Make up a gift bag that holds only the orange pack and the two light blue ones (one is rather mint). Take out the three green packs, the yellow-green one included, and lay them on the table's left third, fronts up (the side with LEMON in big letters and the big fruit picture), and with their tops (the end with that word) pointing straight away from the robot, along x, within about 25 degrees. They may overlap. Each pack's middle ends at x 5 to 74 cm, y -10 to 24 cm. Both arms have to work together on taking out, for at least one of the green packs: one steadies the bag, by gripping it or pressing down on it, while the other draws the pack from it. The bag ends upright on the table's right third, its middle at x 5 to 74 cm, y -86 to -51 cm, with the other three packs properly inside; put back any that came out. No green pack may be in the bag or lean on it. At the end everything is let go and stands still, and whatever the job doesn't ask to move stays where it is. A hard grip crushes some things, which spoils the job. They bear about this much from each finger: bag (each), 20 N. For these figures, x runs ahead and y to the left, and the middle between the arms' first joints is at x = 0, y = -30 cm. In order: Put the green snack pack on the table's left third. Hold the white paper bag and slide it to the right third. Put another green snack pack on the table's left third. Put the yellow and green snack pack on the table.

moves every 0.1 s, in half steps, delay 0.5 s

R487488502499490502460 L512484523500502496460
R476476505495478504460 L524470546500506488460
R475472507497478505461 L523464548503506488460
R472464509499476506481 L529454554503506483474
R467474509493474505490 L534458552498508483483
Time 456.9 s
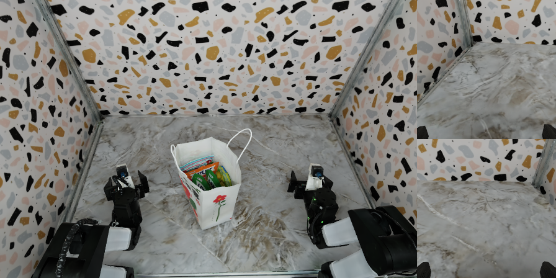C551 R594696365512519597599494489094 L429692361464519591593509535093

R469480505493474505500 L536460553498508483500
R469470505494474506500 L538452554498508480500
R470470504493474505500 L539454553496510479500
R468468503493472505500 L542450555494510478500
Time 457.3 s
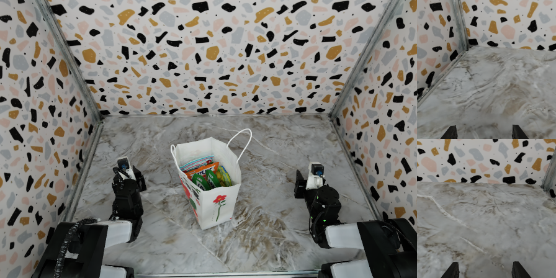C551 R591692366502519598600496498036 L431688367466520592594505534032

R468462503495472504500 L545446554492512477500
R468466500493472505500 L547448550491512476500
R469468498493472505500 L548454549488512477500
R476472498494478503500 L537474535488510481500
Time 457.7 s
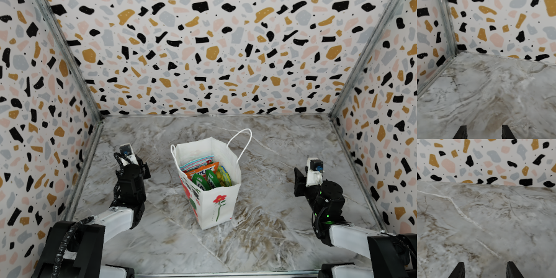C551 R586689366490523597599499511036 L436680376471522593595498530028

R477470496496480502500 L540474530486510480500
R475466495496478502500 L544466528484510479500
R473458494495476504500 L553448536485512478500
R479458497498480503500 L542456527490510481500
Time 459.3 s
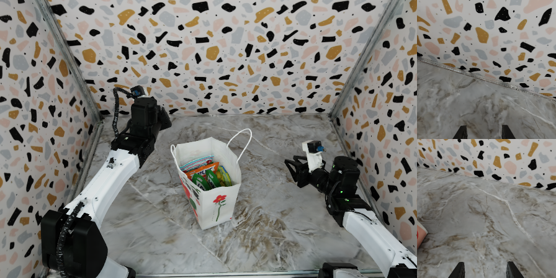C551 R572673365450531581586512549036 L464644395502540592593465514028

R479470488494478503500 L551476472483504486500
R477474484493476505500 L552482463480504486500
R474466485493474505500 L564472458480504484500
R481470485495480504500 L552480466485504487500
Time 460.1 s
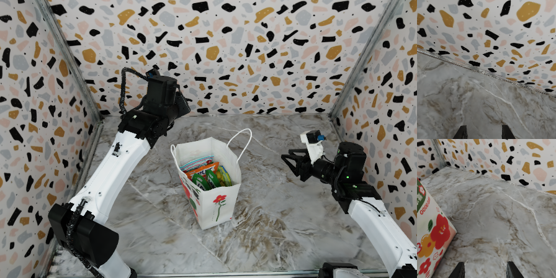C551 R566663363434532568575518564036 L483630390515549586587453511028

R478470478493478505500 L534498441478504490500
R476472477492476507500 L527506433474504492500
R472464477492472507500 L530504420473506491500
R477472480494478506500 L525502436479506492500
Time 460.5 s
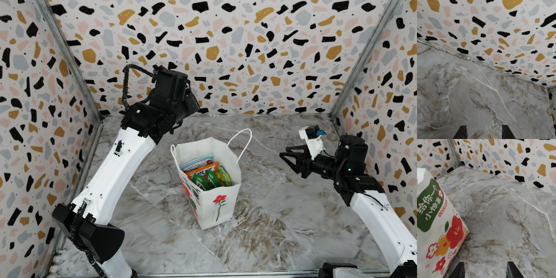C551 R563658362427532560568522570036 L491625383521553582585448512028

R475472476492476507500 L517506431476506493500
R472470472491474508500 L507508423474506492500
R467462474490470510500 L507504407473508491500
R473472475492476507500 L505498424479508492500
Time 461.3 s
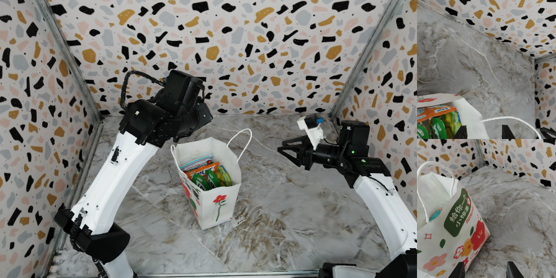C551 R558649361416531545553528580036 L500625364532566568581444517028

R475474472491478508500 L488492433482504494500
R478478471491480508500 L490496441484504495500
R477480473492480509500 L493496445486504496500
R480480475493482508500 L491496451488504497500
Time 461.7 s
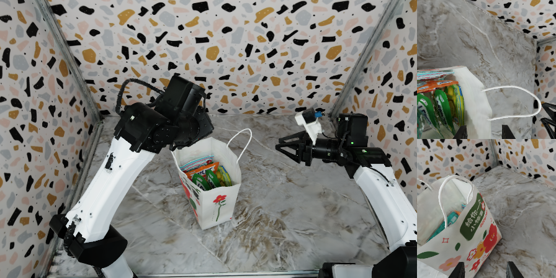C551 R554645359412530536545531584036 L501625353537572559581444518028

R482482476493484508500 L488494456490504497500
R484482479493484508500 L490492462491502495500
R484484479493486508500 L490490462493502496500
R484484479493486508500 L493494464493502496500
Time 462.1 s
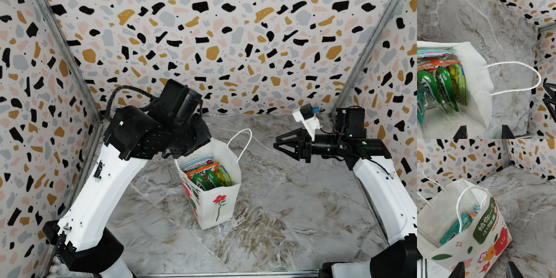C551 R552642358409529530538534586036 L500624345539575553580444520028

R485484478493486508500 L492494465492502498500
R487484479494488506500 L492494470495502497500
R489488482494490506500 L492494477
R491490483494492506500 L494494483
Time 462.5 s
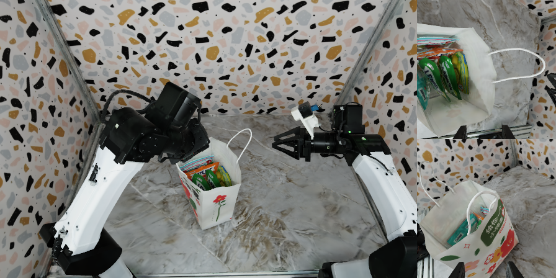C551 R551640357407528525534535587036 L500624341541577550580444521028

R491492483494492506500 L495496485
R491492483496492507500 L494498487
R494492487497492505500 L494500487
R495494493498496503500 L495498488
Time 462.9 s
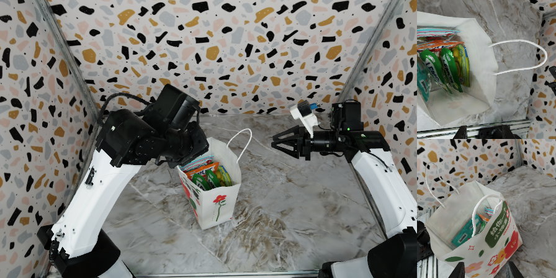C551 R550639356407528523532536588036 L500624338542577547580444521028

R498496496 L496498491
L498502496
hold
hold
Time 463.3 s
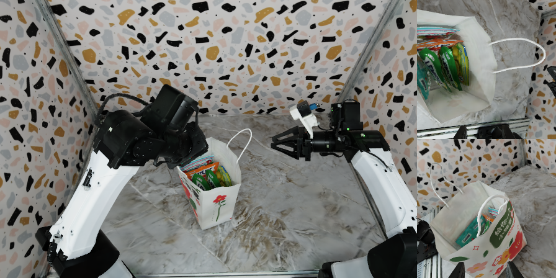C551 R549638355406526520529538588036 L499624337542577547580443521028

hold
hold
hold
R485506503 L516528500491498504500
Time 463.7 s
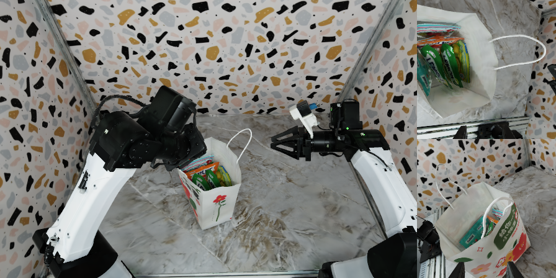C551 R548638354405525519528538588036 L499623336543577547579443521028

R466512506 L531552499483498509500
R454514508 L542574499476498514500
R453510514504508498500 L548584505475496515500
R471498518508512498500 L537570508480496514500
R474496522510514499500 L534570508480494514500
R474496524510512499500 L534570508480494514500
R473498523508512498500 L532570509480494514500
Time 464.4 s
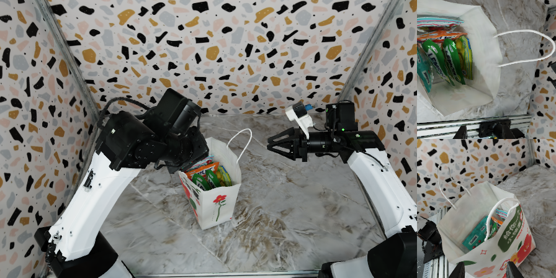C551 R543640353404525515524542588036 L502628335541581542581447525028

R472500525508510498500 L528584512475496515500
R471504527508512498500 L521590515472496516500
R472508528507510500500 L517586514472496516500
R482510527505510499500 L506590517473498519500
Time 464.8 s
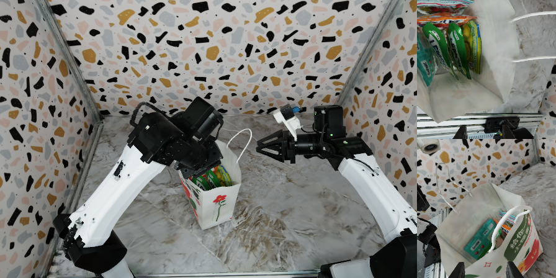C551 R537641354404525515525542587036 L507639335534588532584456531028

R494508527505510499500 L491594520472496521500
R501508526504510498500 L483588518472498521500
R503510523504510498500 L480590514476500521500
R501510522504510498500 L479594509478502522500
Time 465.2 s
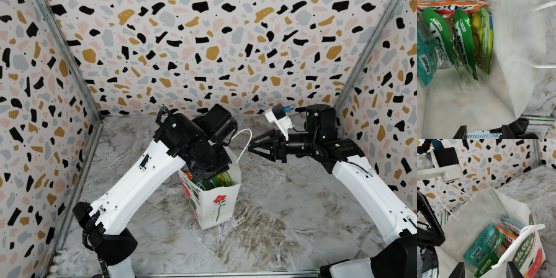C551 R531641354404525516525541588036 L511651336526594521587468537028

R501510522504508498500 L475594504481502521500
R502508517504506498500 L484588507490502517500
R500504512 L492578507497502512500
R501502505 L498566508504502509500
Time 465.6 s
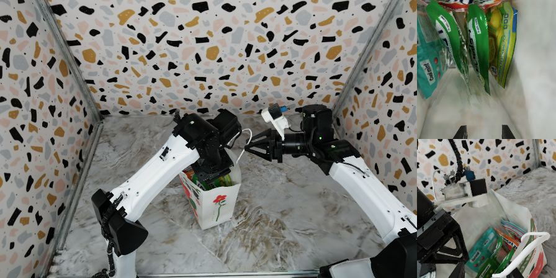C551 R531641354404524517526540588036 L510664339517598510588480543028

L491554504506500510500
L492528507508500507500
L494516506506500506500
L495508504507500504500
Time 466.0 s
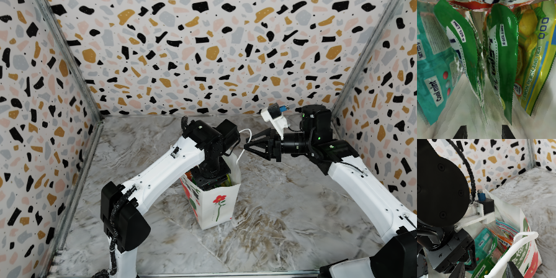C551 R531642357405525520529539587036 L508677340511599503589489544028

L493512500504500505500
L490516497500500507500
L491514499500500507500
L493514500
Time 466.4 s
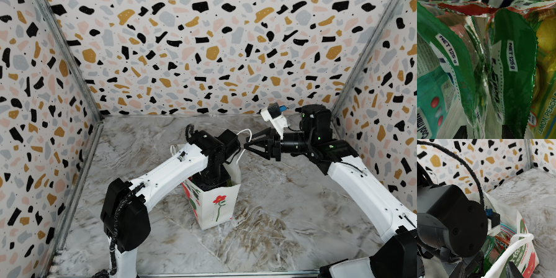C551 R531642357405525521529539587036 L508685340507600503589492544028

L493518500499500506500
L494514499
L494510499
L494510499
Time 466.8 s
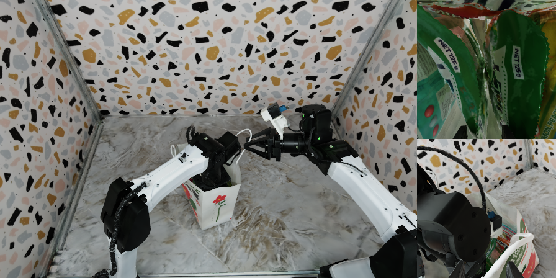C551 R531642357405525521529539587036 L508687340507600503589492544028

L494510499
L494510499
L494510499
L494510499
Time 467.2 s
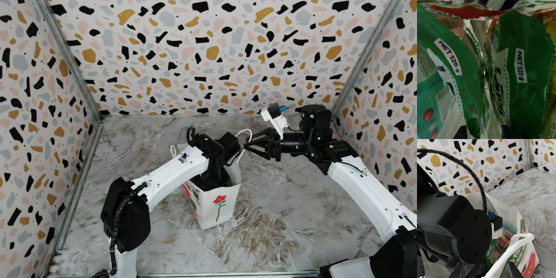C551 R531642357405525521529539587036 L508688341507600503589492544028

L494508499
L494508499
L495506497
L497506498
L497504498
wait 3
L498500499500500500495
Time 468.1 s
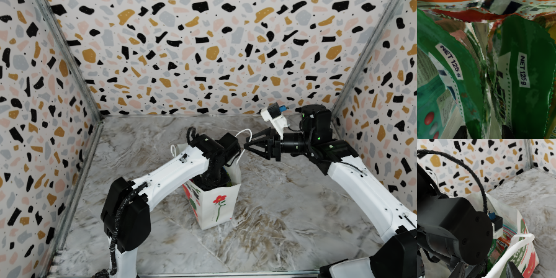C551 R531642357405525521529538587036 L507689341505600504590494544028

L498500499500500500495
L498500499500500500494
L500498500500500500494
L500498500500500500494
L502498501501500498494
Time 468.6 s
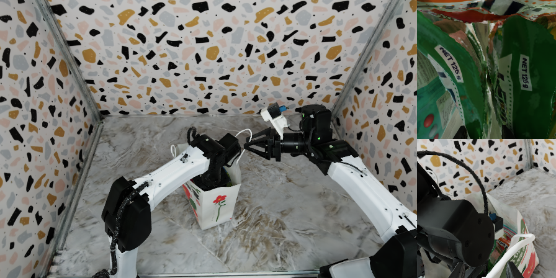C551 R531642357405525521529538588036 L507690341505600503590494544027

L503498502501500498494
L503498502501500498495
L505498503
L507496504
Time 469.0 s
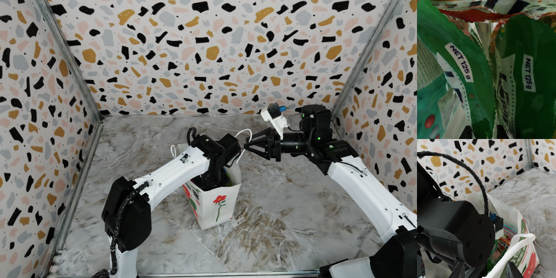C551 R531642357405525520529539588036 L507690340504600503590495544019

L507498504502500497507
L507498504
L507498504
L507498504
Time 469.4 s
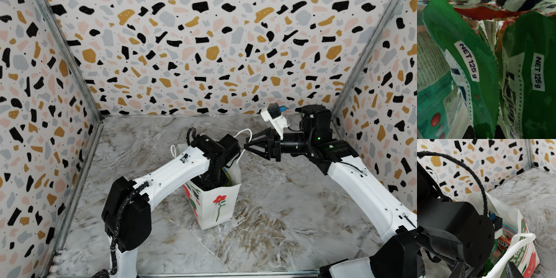C551 R531642357405525520529539587036 L506690340503600502590496544016

L507498504
L505498503
L505498503
L505498503
L505498503
L505498503
L505498503
L505498503
L503498502
L503498502
L503498502
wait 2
R500498500500500500470 L500468504504490498500
R500498500500500500470 L499438509506480494500
R500498500500500500485 L501432510508480493500
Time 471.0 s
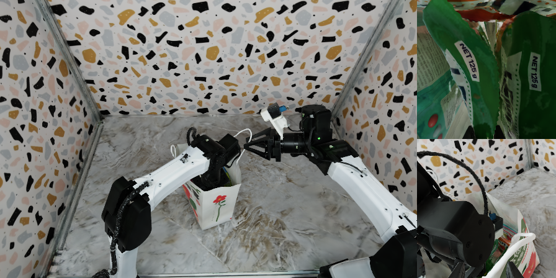C551 R531642357405525520529539587036 L507690340504600503590495544016

L498416508508480493500
L496408507508480493500
L496392507511478493500
R500498500500500500507 L494388510515480486500
